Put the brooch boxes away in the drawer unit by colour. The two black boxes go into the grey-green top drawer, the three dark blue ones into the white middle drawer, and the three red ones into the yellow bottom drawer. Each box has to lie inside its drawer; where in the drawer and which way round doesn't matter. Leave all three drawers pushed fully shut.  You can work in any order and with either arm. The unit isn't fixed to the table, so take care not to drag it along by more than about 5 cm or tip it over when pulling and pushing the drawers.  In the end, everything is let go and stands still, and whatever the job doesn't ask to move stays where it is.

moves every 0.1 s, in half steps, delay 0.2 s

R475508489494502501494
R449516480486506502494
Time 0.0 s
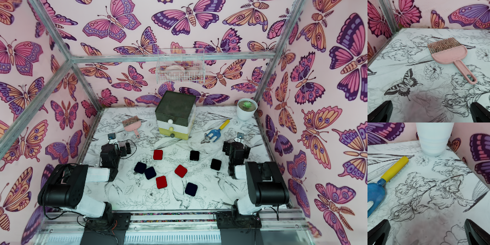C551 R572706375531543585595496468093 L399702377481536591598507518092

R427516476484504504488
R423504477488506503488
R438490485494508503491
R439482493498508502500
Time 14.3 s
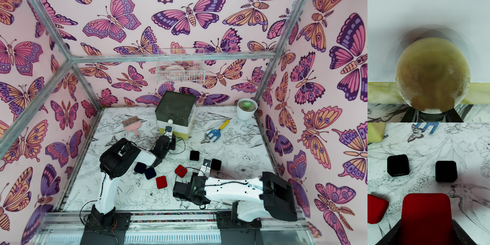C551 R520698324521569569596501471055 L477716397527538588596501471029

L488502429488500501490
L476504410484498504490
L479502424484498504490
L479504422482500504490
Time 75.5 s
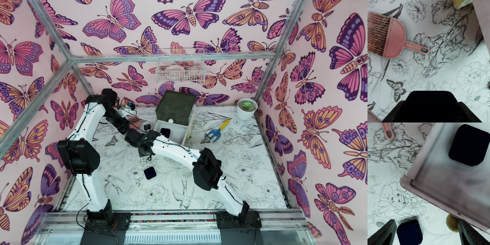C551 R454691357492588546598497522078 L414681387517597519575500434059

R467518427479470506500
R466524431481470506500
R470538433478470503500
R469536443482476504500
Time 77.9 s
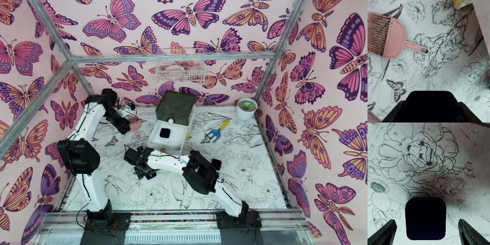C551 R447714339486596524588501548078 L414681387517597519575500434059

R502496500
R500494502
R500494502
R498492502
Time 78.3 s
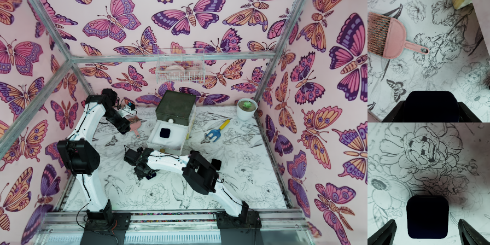C551 R447715338486596523587501549078 L414681387517597519575500434059

R498492502
R498492502
R498492502
R498492502
R493506507502502504495
R487520512503502508495
R493534509500502504495
R504544504500502498495
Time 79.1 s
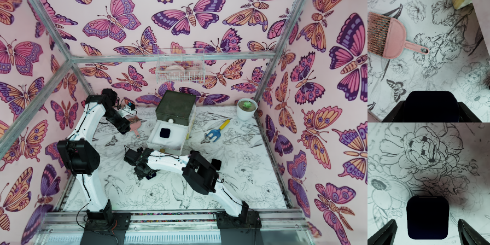C551 R446715338485596523587502549075 L414681387517597519575500434059

R504536504498502496495
R504530504498502496495
R504526504498502496495
R504526504498502496495
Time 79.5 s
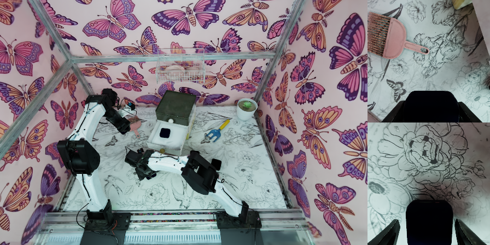C551 R446718338484596524587503549069 L414681387517597519575500434059

R506526503498502496495
R506526503498502496495
R506526501498502496495
R506522499498500496495
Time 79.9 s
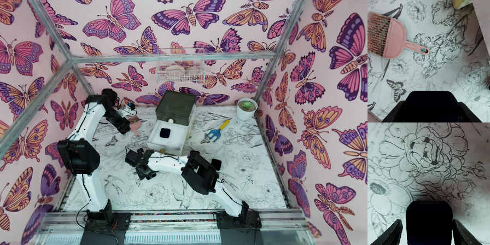C551 R446718338483596524587503549062 L414681387517597519575500434059

R504514500498500496495
R502508500498500498495
R513488494497500494495
R523466489495500489507
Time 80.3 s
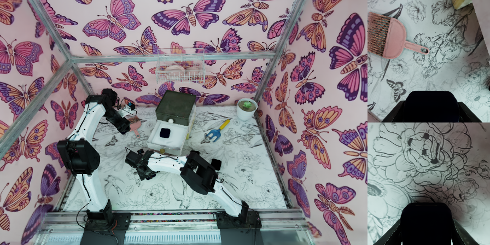C551 R446720338484596523587503549059 L414681387517597519575500434059

R529438493495498491500
R532410496497496492500
R525402503
R529382509503492506500
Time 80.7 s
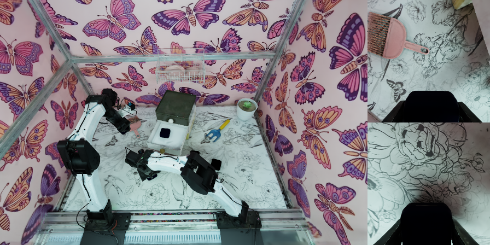C551 R449719337489597521587499549058 L414681387517597519575500434059

R536364512505488511500
R538360512506486515500
R551370510506484513500 L516496498500492500500
R565392507505482509500 L534494496500484500500
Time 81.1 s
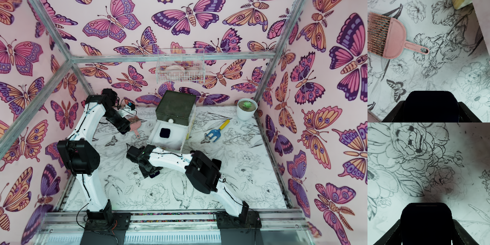C551 R453710338490598519586499551058 L414681387517597519575500434059

R569414504505482506500 L541492493500478500500
R577420503505482506500 L555488488500472500500
R577420505505482507500 L560486481500468502500
R577422505505482507500 L560480477500464504500
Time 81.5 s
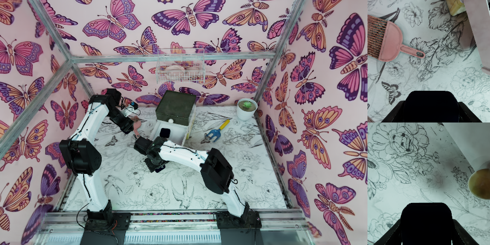C551 R462699340487597519583500556058 L420681388517597519578499437059

R577426507505482509500 L564474475502464504500
R581432505505480507500 L566468474504462504500
R583440503505478507500 L564466475506460503500
R583440503505478507500 L566470478506460503500
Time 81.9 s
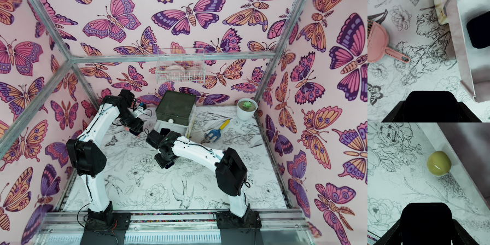C551 R477692343485597518579501562058 L435681385514597518585497448059

R583444503505476507500 L566470480508460503500
R581446503505476506500 L565472487510460501500
R583450505505474506500 L563488489510462501500
R585452506505472506500 L564506493508462501500
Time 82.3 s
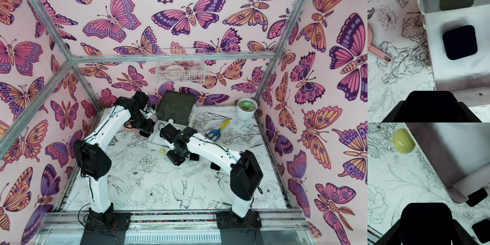C551 R489689345484597517575501566058 L448680381512597520591497458059

R583454505505470506500 L560518497508464501500
R581456505505468506500 L543542503506472503500
R577458505505466506500 L527564509504478504500
R569462504505468506500 L511570511505482506500
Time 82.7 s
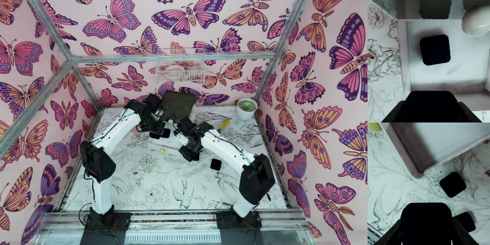C551 R503686349482597515569501572058 L461679378512596524595496470059

R561466501505470506500 L500570514505486506500
R548468498505470507500 L496560517507490505500
R540468495505472507500 L492552515507494505500
R532468494505476507500 L491544513507494505500
